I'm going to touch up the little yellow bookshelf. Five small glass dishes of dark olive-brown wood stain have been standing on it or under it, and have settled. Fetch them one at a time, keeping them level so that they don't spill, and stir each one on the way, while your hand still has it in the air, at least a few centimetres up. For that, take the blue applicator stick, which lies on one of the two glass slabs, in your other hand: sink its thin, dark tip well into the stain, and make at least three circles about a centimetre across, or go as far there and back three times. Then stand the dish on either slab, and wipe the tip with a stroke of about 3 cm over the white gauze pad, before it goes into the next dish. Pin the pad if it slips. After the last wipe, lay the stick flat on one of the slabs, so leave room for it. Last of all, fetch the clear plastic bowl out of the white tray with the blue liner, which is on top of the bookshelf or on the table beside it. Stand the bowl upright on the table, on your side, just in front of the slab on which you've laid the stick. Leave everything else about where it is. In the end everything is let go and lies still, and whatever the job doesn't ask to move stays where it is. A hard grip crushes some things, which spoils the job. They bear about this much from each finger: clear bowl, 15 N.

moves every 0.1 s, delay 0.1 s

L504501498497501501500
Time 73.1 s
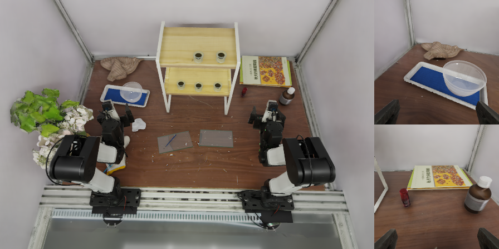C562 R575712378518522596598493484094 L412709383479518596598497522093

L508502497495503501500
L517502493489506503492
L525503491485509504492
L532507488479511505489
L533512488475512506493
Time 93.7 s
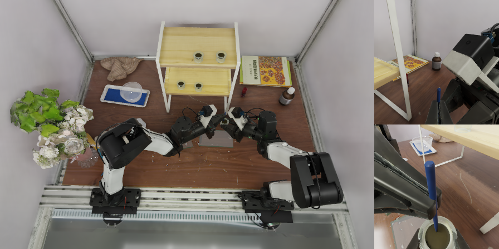C562 R530713359423538551555499584033 L530695363589498546546497411002

L501494501487501491498
L501494501486501490498
L501494501487501491498
L501494501498500497498
L501494501508500502498
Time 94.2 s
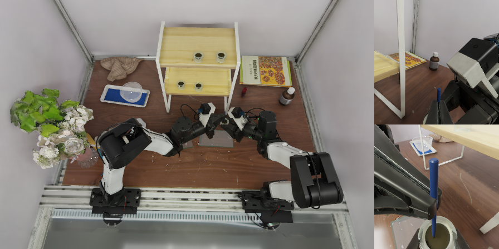C562 R530713359423538551555499584033 L530695364589498546545484412002

L501494501516500506498
L501494501520500509498
L501494501514500506498
L501494501507500502498
L501494501496500496498
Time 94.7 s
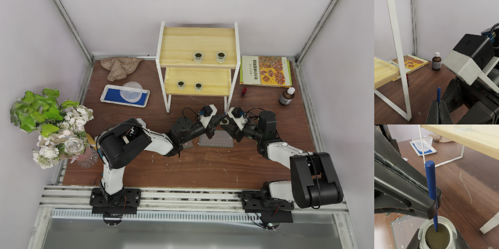C562 R530713359423538551555499584033 L530695363589498546546498411002

L501494501487501491498
L501494501486501490498
L501494501487501491498
L501494501498500497498
L501494501508500502498
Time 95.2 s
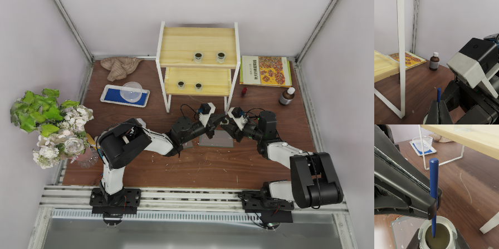C562 R530713359423538551555499584033 L530695364589498546545484412002

L501494501516500506498
L501494501520500509498
L501494501514500506498
L501494501507500502498
L501494501496501496498
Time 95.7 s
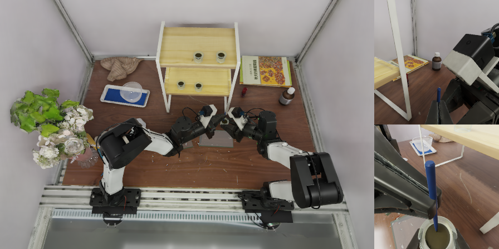C562 R530713359423538551555499584033 L530695363589498546546497411002

L501494501487501491498
L501494501486501490498
L501494501487501491498
L501494501498500497498
L501494501508500502498
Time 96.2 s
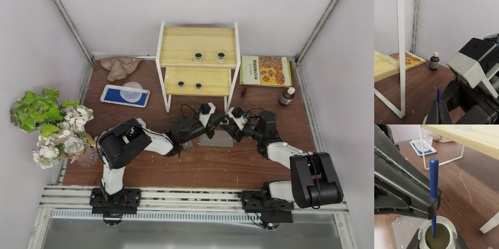C562 R530713359423538551555499584033 L530695364589498546545484412002

L501494501516500506498
L501494501520500509498
L501494501514500506498
L501494501507500502498
L501486501500500498498
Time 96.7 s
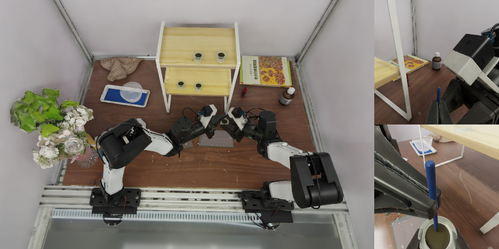C562 R530713359423538551555499584033 L530695363589498546546497411002

L501477501495501495498
L501462501495501495498
L501447500497501496498
L500448500500500496498
L500459500501500497498
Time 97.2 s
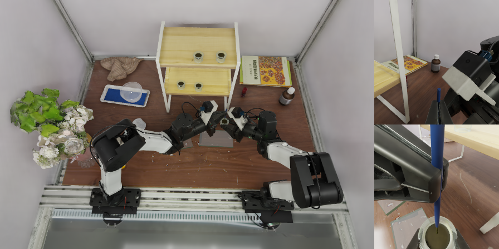C562 R530713359423538551555499584033 L531687364589498546546493411002

L499482499
L500495500
L500494500
L499490499
L499488499
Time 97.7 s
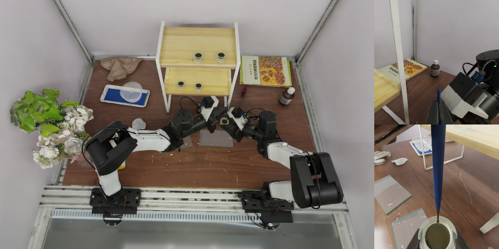C562 R530713359423538551555499584033 L531683364589499546546492412002

L499487500
L499487499
L499488500
L500490500
L500494500
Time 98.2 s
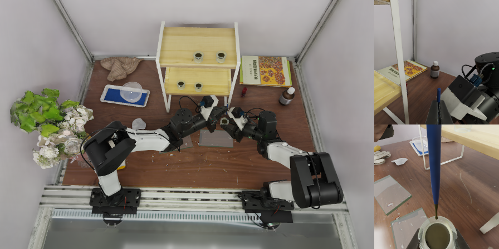C562 R530713359423538551555499584033 L531680364589497546546492411002

hold
hold
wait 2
L493499496
R499500500 L486497492
R493503499 L472499489499499500498
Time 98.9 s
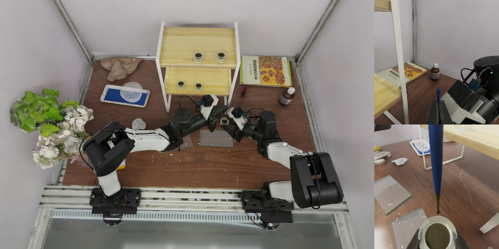C562 R530713359423538551555499584033 L530678363589496546546492411002

R487506498500499500500 L461504488497497501498
R486508498 L462509490496497502498
R480511497500499500500 L460514500495493502498
R476513496500499501500 L458521506493491502498
R472516495500498501500 L455529509491489503498
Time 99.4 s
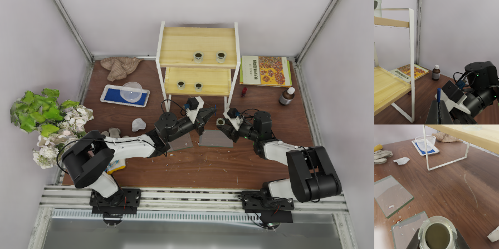C562 R524715359421538548552499586033 L515675359586495550549490414002

R474517495 L453530512490487503498
R477515498501500501500 L454528514490486502498
R478513498 L454529515490485502498
R485509500 L466527512491489503498
R489509501 L465528511491489503498
